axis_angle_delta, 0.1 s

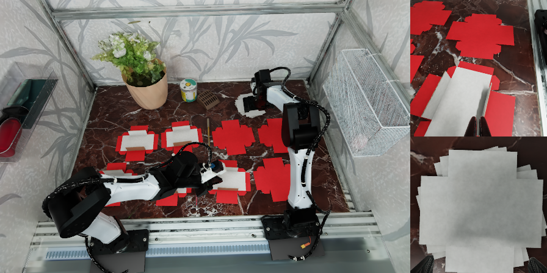R 539 -273 44, 43 2 -90, 6 -100 1, 86. L 166 -58 101, 12 -83 -55, -99 -14 1, 2. Camera -154 3 903, 54 -3 -84, -8 -100 -2

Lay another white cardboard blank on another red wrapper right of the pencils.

right position: -0.3 0.0 -1.5; rotation: 0.07 1.00 0.00 1.4; gripper: 8.7
left gripper: 0.2
